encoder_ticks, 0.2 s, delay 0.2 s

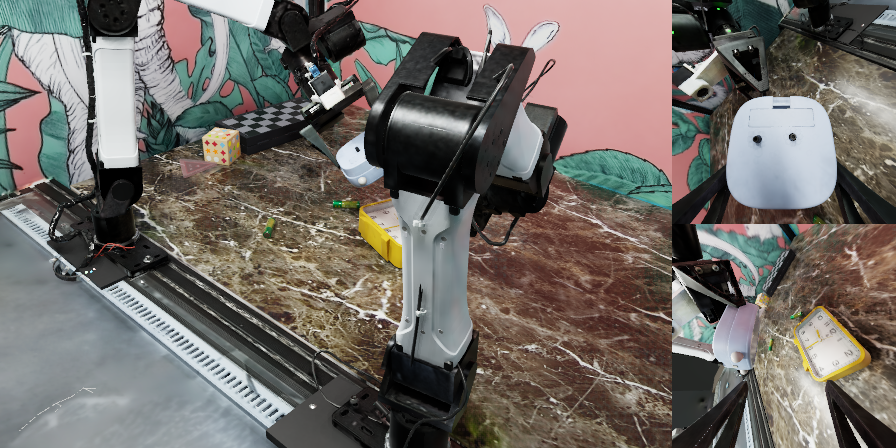R joints 12 81 42 -11 -58 8, 279 -100 144, 17 90 -41, 52 -44 -73, 77. L joints -23 97 74 -43 49 99, 286 34 175, -9 -80 -59, -73 45 -51, 90. Camera -406 -567 579, 62 59 -51, 69 -73 0
2182,2967,2522,1924,1390,2139,77,1785,3148,2887,1559,2611,3170,90

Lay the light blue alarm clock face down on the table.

2203,2955,2563,1830,1430,2020,71,1789,3134,2864,1481,2607,3182,79
